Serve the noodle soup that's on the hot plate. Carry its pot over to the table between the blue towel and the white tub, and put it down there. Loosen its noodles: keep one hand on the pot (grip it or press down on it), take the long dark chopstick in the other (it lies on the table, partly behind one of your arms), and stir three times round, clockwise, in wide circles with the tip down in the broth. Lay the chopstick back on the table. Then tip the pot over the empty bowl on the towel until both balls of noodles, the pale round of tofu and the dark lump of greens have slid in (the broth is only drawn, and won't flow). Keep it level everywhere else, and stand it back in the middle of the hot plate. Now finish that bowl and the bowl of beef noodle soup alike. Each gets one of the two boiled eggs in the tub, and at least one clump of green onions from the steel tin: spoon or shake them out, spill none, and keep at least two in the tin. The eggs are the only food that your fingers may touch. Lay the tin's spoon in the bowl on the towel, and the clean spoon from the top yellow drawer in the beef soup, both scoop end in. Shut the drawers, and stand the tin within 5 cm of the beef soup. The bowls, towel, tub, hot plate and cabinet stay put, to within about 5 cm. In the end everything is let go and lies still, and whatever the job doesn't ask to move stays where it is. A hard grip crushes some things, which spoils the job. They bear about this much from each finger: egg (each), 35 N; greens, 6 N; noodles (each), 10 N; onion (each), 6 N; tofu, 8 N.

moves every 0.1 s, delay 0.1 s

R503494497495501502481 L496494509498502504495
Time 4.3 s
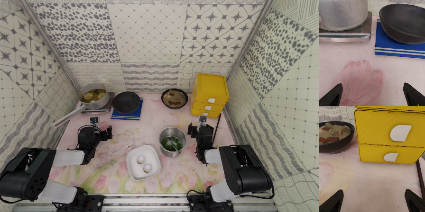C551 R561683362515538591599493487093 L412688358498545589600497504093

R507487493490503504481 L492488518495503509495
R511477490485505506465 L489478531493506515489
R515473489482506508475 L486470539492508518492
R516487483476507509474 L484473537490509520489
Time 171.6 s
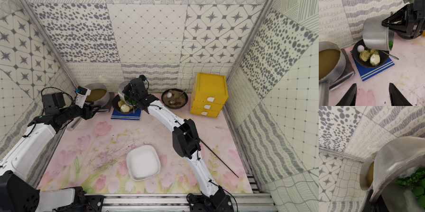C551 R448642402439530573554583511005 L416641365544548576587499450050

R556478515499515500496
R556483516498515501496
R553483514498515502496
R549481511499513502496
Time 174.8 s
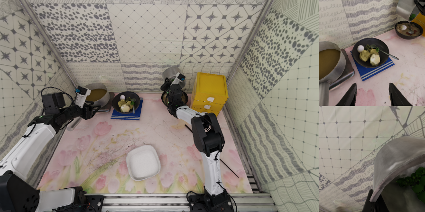C551 R511641422482495598578560517005 L416641365544548576587499450050

R491524498505502469496
R491522498505502469496
R493521497506502469496
R494519497506501469496
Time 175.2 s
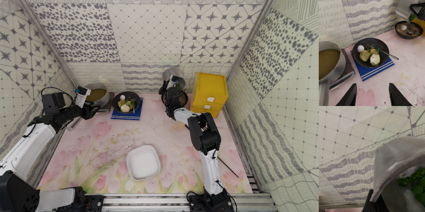C551 R508647422482496598592535518005 L416641365544548576587499450050

R495520497506501469496
R496522498506501469496
R497524498505501469496
R497525498504500470496
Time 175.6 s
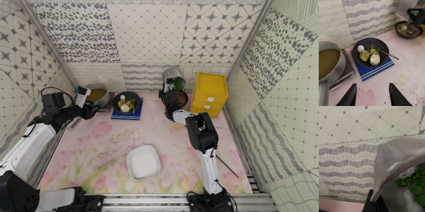C551 R507651422482496598598510519005 L416641365544548576587499450050

R498519497503500477496
R499512498498499483496
R500507500494499487496
R500502501488499492496
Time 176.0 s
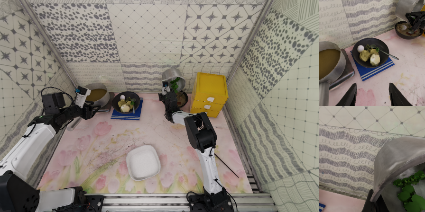C551 R506657422482499598597485518005 L416641365544548576587499450050

R501494503484499497496
R503481503484500501496
R505469502486501504496
R504467499491500504496
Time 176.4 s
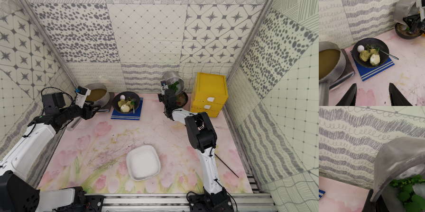C551 R506662424482517597596483521005 L416641365544548576587499450050

R505471498496500504496
R505479496498500503496
R505483497
R505481497
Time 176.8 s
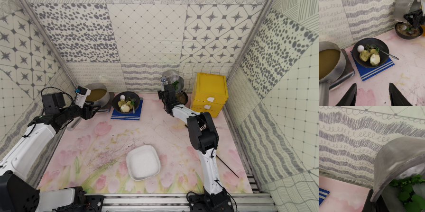C551 R505659424482523596597486521005 L416641365544548576587499450050

R505478498
R505476499503500502496
R504478499504500502496
R502485500503500501496
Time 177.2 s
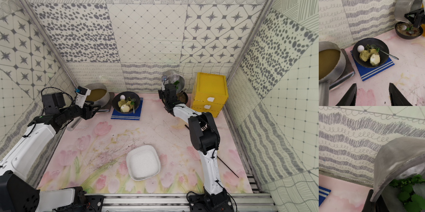C551 R506657423481523595597488522005 L416641365544548576587499450050

R500496500
R498503501
R498504501
R498504501
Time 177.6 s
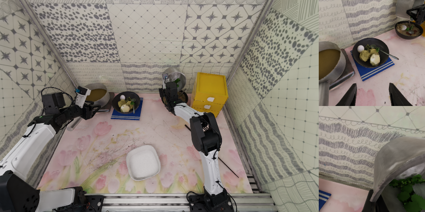C551 R507653423482521596597488521005 L416641365544548576587499450050

R498504501
R498504501
R499504501
R498504501
R498504501
R499504501
R499504501
R499505501
R499505501
R500506501
R500506500
